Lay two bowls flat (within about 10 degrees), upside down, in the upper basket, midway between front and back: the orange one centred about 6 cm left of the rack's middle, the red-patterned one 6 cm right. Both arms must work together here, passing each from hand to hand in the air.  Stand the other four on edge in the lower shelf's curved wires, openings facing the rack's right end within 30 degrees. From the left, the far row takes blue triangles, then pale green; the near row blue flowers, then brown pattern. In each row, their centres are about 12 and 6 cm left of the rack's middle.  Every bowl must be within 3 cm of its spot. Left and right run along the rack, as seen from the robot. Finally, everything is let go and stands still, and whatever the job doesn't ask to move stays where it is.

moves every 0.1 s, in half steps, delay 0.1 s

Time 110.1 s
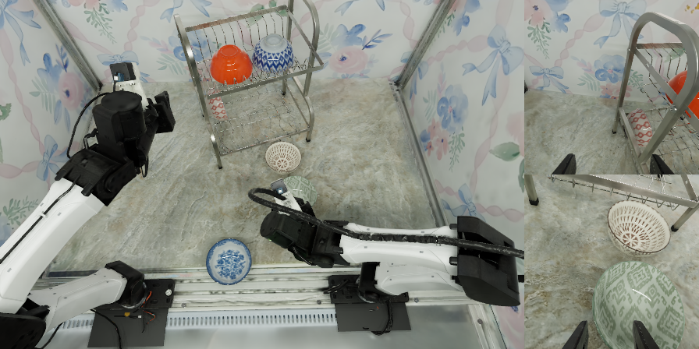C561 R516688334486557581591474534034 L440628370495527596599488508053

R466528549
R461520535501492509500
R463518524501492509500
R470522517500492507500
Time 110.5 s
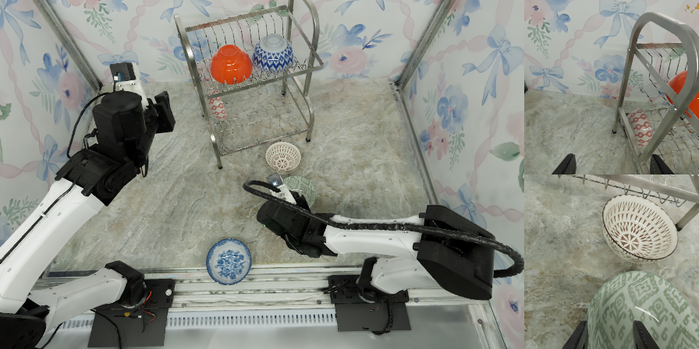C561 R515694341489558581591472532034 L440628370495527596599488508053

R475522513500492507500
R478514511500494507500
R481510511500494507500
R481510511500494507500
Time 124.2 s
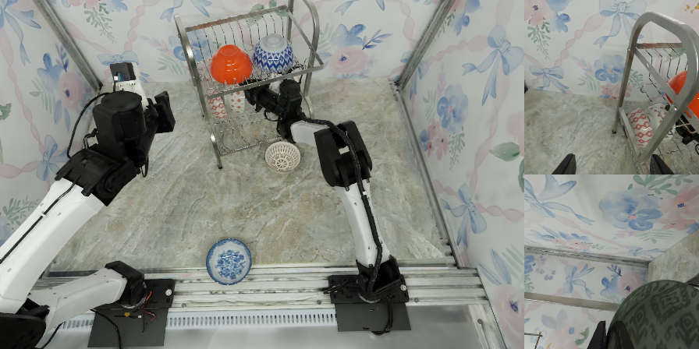C561 R481673429418494557501599512008 L440628370495527596599488508053

R497504502495504493493
R498504501498502494493
R497504500498500494493
R498506497501498492493
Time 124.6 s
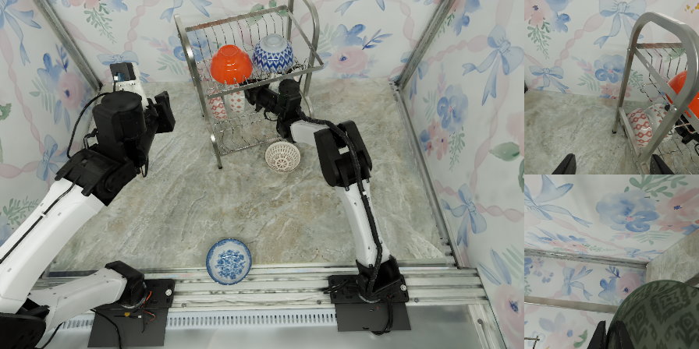C561 R481674430419495558502599511008 L440628370495527596599488508053

R498506497503496490493
R498506494507494485493
R498508494508490484493
R500508493507492485493
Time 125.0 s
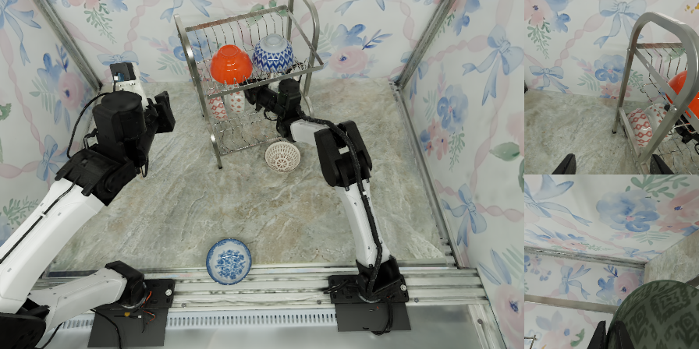C561 R480673430418496557504599514008 L440628370495527596599488508053

R500508493503494490493
R501510494500494493493
R501510494498496494493
R501508494498496494493
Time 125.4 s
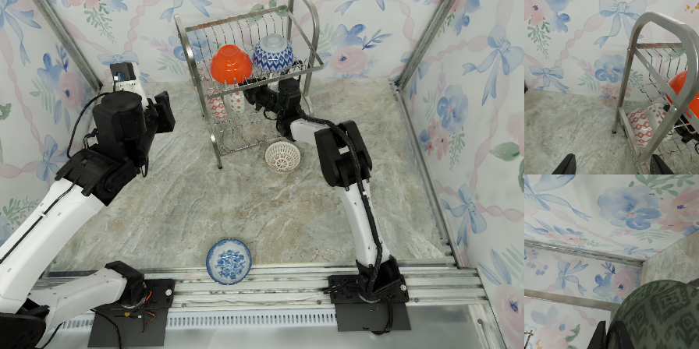C561 R480673429417496556506598517008 L440628370495527596599488508053

R502508496498498494493
R503508498
R502510499
R502508499
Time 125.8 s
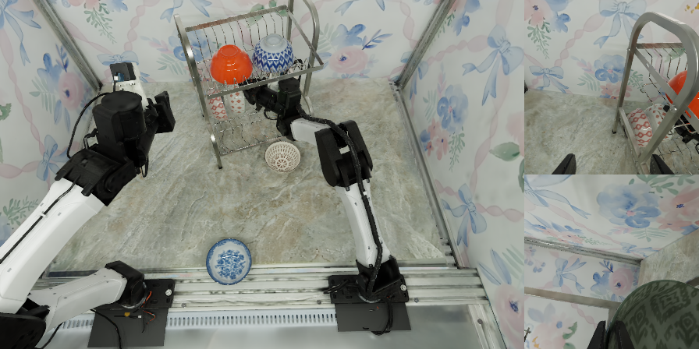C561 R480674429416498555508598517008 L440628370495527596599488508053

R502506499
R502506499
R502504499
R500506497
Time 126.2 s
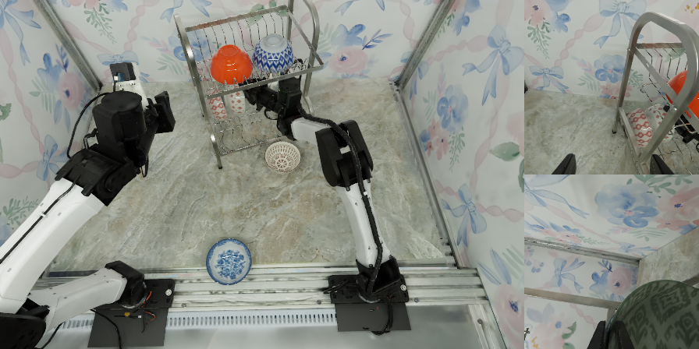C561 R480674429416498555509598517008 L440628370495527596599488508053

R499506498
R499504498
hold
hold
R500504500
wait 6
R500504500498500501527
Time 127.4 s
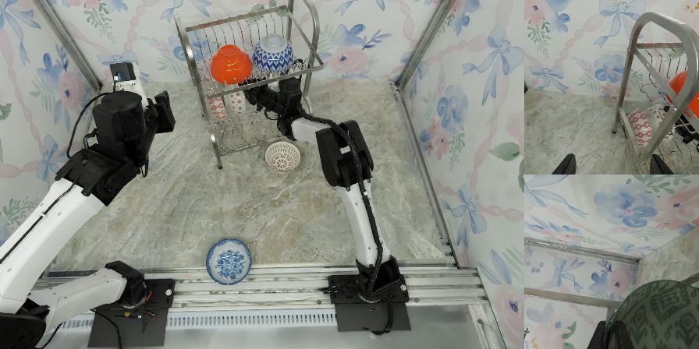C561 R480674429416499555509598516008 L440628370495527596599488508053

R500502500498500501527
R500502500500500500521
hold
hold
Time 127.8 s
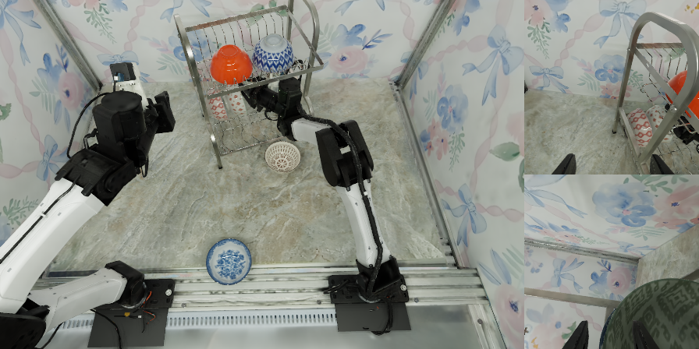C561 R480675429416499555509598516034 L440628370495527596599488508053

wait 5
R513490498506508491500
R527482493510518480500
R525476473513522476500
R518458460517524476500
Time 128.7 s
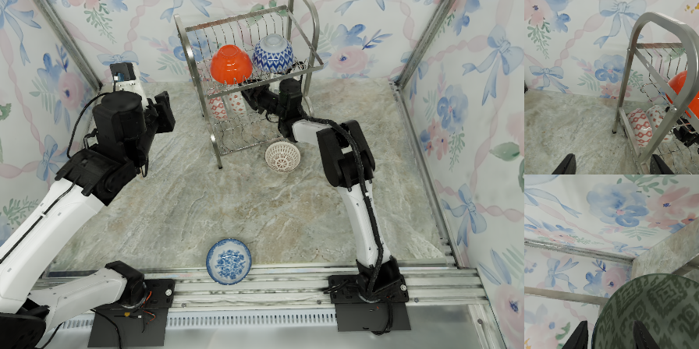C561 R482676427418503557514598515034 L440628370495527596599488508053

R507446451514520482500
R496452444509516489500
R499466440503512493500
R507478441498512497500
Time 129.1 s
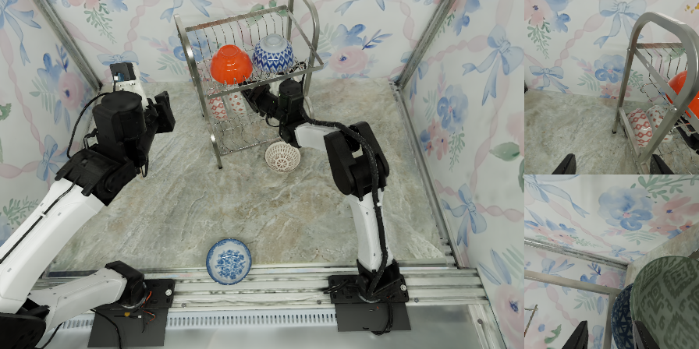C561 R483669418423506563523595519034 L440628370495527596599488508053

R516482440497510500500
R522476438501508502500
R526468430503506505500
R527464424507506507500
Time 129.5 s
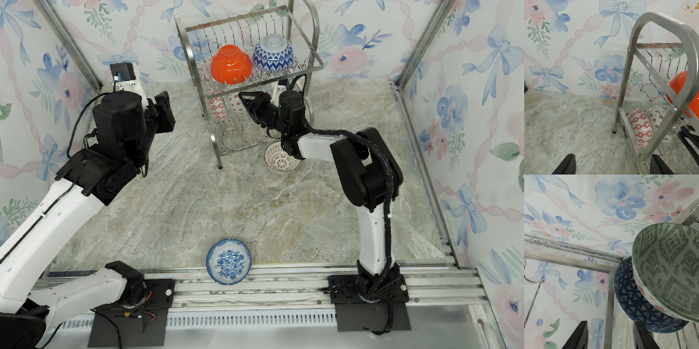C561 R485669407425511565526595515034 L440628370495527596599488508053

R519464444509504509500
R514464443507504507500
R513470436506504505500
R515476428505504504500
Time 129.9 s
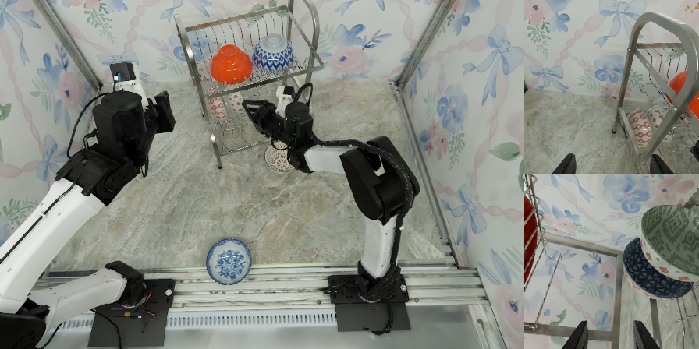C561 R488667397425509566525595516034 L440628370495527596599488508053

R510476424506504501500
R507476424508504497500
R508484418507506493500
R506486444507506493500
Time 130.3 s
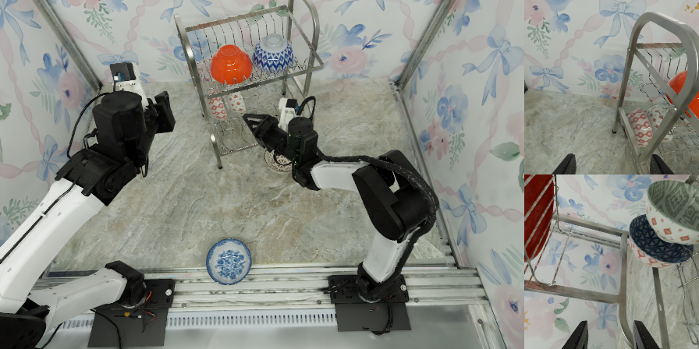C561 R489665383425509565526595517034 L440628370495527596599488508053

R503496446506506488500
R500510441505508479500
R499524422502508472500
R498520442503506476500
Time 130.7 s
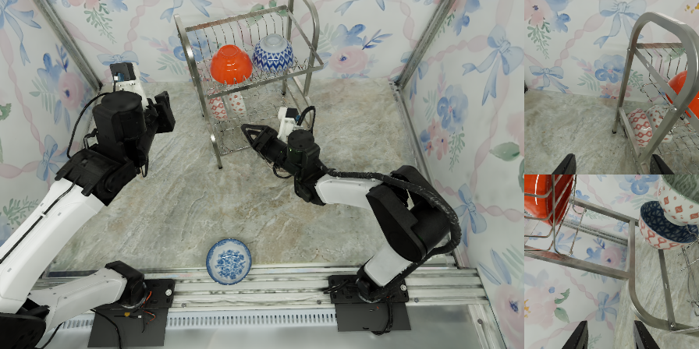C561 R488663372425510566530593520034 L440628370495527596599488508053

R500522448503508470500
R499534447503510463500
R497540438501510460500
R492540427503508456500
